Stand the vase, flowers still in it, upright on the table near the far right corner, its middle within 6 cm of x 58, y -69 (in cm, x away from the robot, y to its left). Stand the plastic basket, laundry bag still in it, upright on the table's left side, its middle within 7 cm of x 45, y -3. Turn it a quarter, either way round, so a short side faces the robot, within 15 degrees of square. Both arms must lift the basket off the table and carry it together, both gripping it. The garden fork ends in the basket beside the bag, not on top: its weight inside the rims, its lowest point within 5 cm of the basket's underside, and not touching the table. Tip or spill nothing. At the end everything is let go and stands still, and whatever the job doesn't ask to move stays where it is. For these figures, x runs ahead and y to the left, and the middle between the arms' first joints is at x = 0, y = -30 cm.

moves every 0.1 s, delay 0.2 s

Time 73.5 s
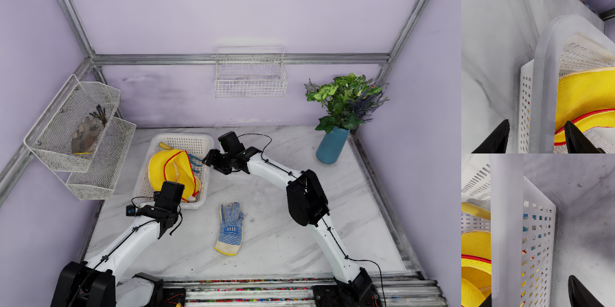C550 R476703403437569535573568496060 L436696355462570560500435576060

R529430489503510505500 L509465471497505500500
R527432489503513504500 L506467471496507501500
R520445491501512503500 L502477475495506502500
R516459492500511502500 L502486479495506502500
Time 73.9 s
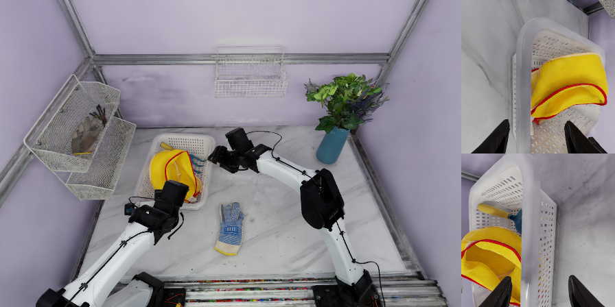C550 R483690399438568539572569494060 L442682350467568565504432573060

R512475494499508501500 L500497486495505502500
R510482494498506501500 L500502490495503502500
R507483493499503502500 L501503494497502501500
R505482493500502502500 L502503496
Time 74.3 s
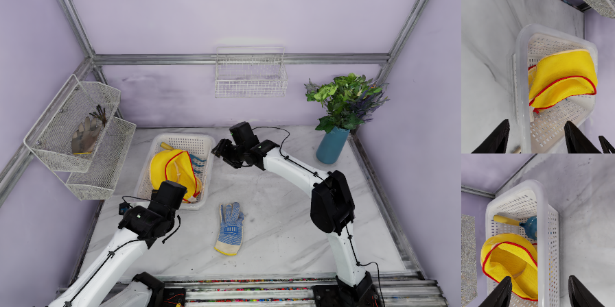C550 R487682399442567546571570488060 L442676345469569566509433574060

R504480494500502503500 L502502498
R504477495501502503500 L502502498
R503478495501501503500 L502502498
R502485497 L502502498
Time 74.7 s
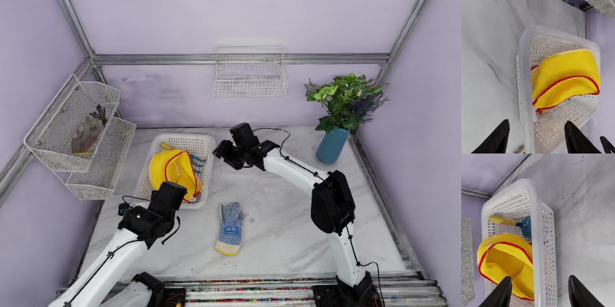C550 R488682398443568546571569486060 L442676344469570565510435575060

R501497498
R500506499
R500508499
R499507500
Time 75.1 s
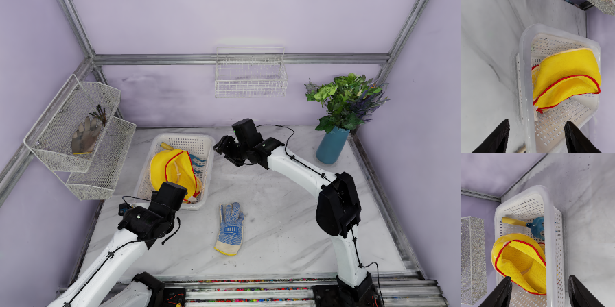C550 R488676398441565548569571487060 L442676344469570565510435575060

R499506500
R499505501
R499505501
R499505501
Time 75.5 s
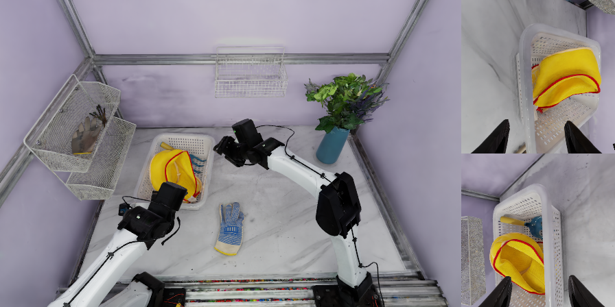C550 R489676397441566547569571486060 L442676344470570565510435575060

R499504501
R499504501
R499504501
R499504501
R499504501
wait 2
R500498501
R500498501
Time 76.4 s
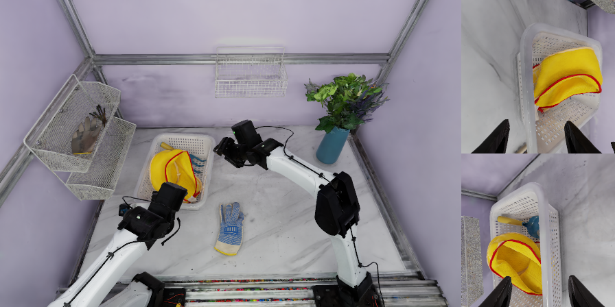C550 R488678397442567547570570486060 L442677344470570565510435575060

R499498500
R499498500
R500498500
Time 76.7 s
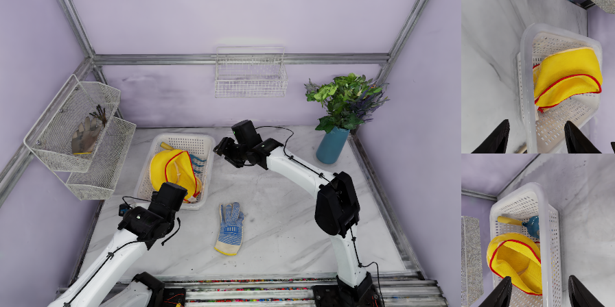C550 R488678397442567547570570486060 L442677344470570565510435575060

done
